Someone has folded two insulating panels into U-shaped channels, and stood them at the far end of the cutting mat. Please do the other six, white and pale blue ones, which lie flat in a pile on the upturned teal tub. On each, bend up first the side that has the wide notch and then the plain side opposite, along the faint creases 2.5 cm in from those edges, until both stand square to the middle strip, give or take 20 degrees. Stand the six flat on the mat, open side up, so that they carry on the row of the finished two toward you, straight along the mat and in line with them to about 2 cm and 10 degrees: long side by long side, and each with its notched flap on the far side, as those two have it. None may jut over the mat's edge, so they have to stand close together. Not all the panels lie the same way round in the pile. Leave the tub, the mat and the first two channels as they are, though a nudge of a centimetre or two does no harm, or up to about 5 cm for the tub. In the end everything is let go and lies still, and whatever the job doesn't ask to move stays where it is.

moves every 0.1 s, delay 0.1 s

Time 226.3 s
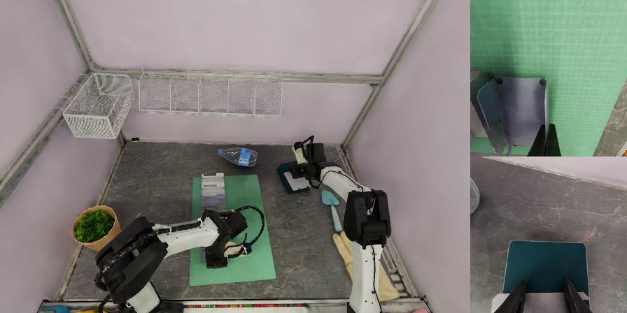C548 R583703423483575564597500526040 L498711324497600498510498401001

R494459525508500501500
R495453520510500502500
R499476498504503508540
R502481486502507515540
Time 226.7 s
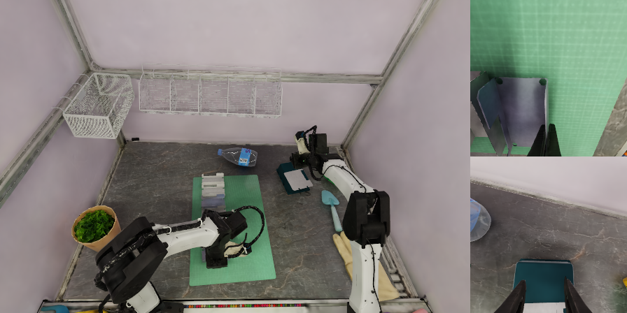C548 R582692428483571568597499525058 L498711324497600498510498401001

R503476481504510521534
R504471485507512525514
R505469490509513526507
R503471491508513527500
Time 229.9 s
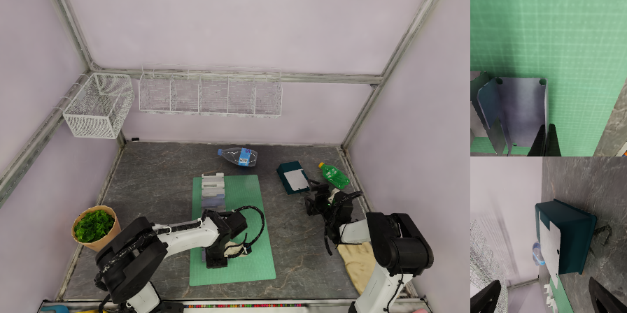C548 R589701392472532591506595469092 L498711324497600498510498401001

R496494511505500500500
R497494511506500500500
R497495511506500500500
R497495510505500500500
R497495508505500500500
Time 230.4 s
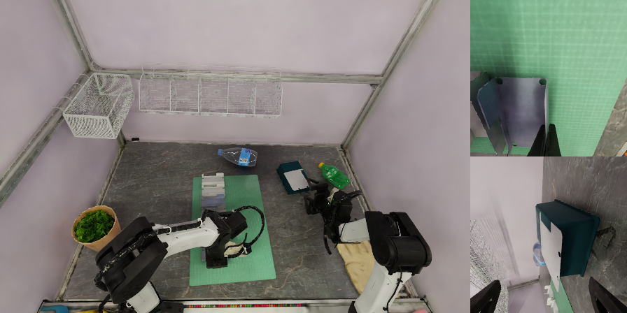C548 R589702393472531591506595470092 L498711324497600498510498401001

R498493506504500500500
R499494504503500500500
R500497502
hold
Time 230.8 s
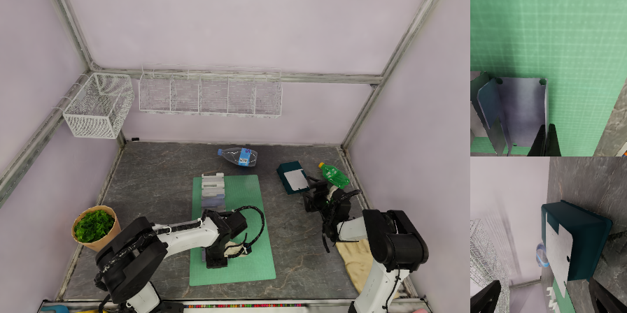C548 R589699395472527592506596474092 L498711324497600498510498401001

R500502499
R500502499
R500502499
R500502499
R500502499
R500502499
R500502499
R500502499
R500502499
R500502499
R500502499
R500502499
R500502499
R500502499
R498504504
R497506508
R497505508
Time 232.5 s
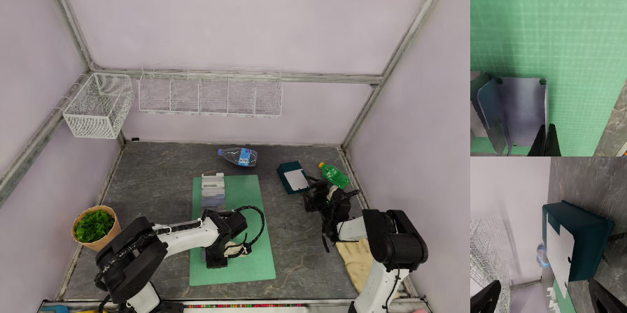C548 R588701395472528592506596473092 L498711324497600498510498401001

R497501510501501500500
R498499510
R498499512
R499499510
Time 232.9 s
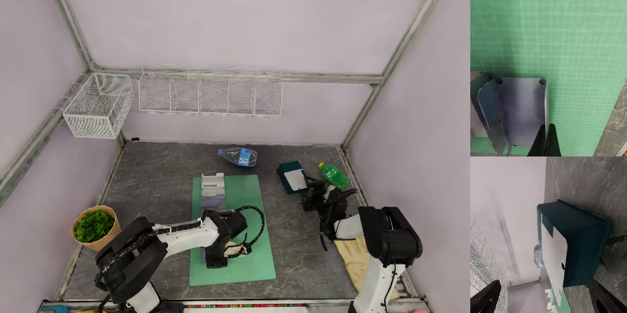C548 R587703398472529592506596472092 L498711324497600498510498401001

R500493507
R500488504
R500488504
R500488504
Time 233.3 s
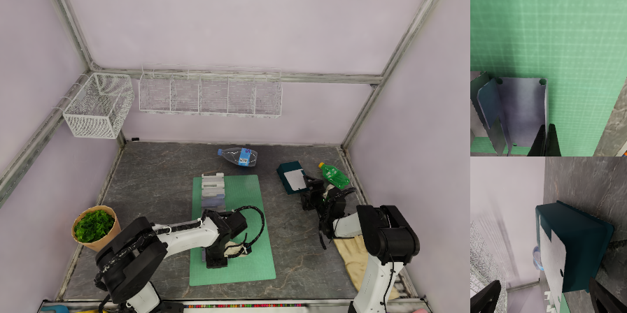C548 R587704398472529591506596471092 L498711324497600498510498401001

R500486504
R500486504
R500486504503501500500
R500486503503501500500
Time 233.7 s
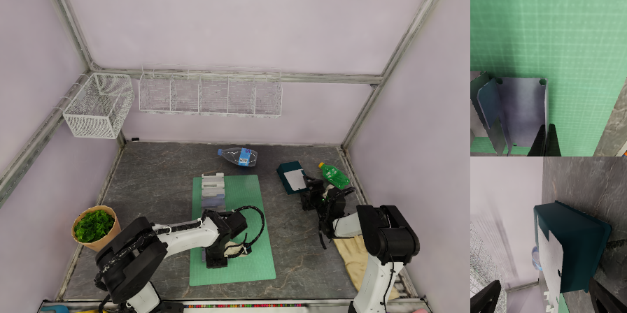C548 R587703399473530591506595471092 L498711324497600498510498401001

R500487502
R500491501
R500496501
hold
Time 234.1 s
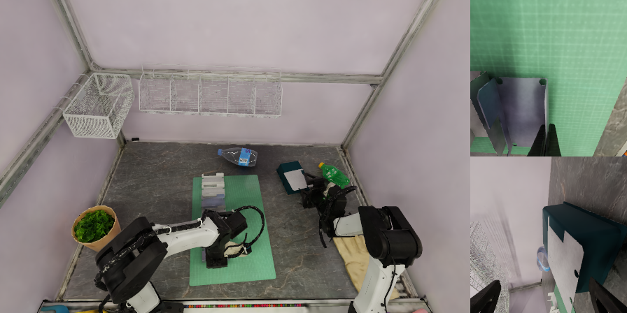C548 R587700399473527592506596473092 L498711324497600498510498401001

hold
hold
R500501500500500501460 L500503500
R500501500500500501460 L500506500
R500501500500500500460 L500507500
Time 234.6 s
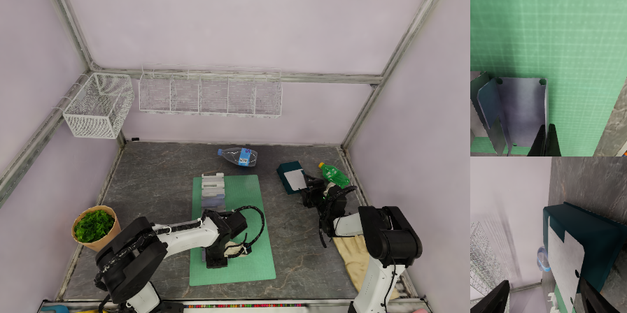C548 R587700399473527592506596473053 L498711324498600498510498401001

R500501500500500500460 L500507499500500500530
R500501500500500500460 L499507498500500501530
R500501500500500500476 L498507498499500501520
R500501500500500500494 L497507497
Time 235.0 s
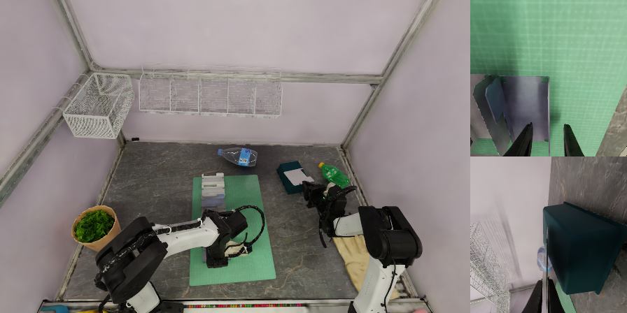C548 R587700399473527592506596473001 L499711325499600499510499401030

R500501499 L497507497
R501501498 L497507497
R501501497 L497507497
R501501496 L497506497
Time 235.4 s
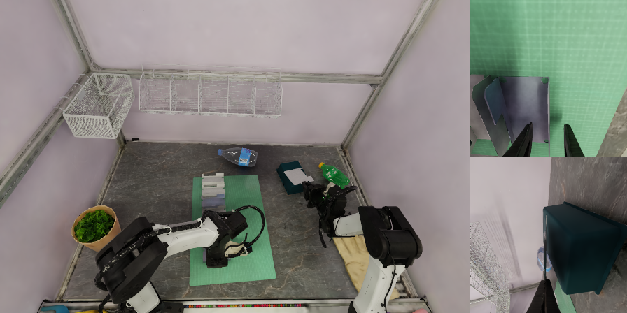C548 R587700399473527592506596473001 L498712325499600499510499401030

R501501496 L498505498
R501501496 L499503499
R501501496
R501501496
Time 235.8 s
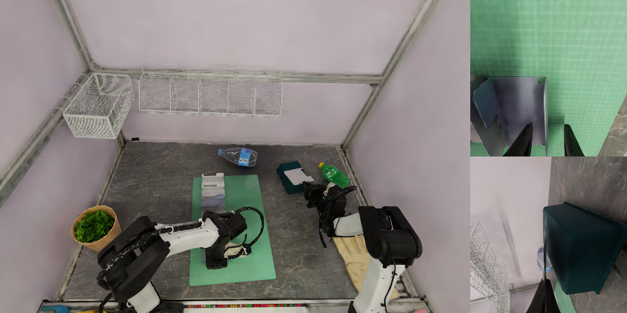C548 R587700399473527592506596473001 L498713324498600498510499401030

R501501496
R501499497
R501499498
hold
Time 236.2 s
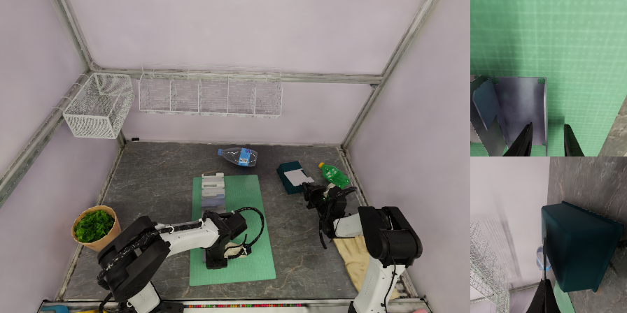C548 R587701398473528592506596473001 L498713324498600498510498401030

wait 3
R499492502503499501500 L500487500
R499486503506499502500 L500475500
R497478501508496500500 L501462501
R495472498508492498500 L502454502
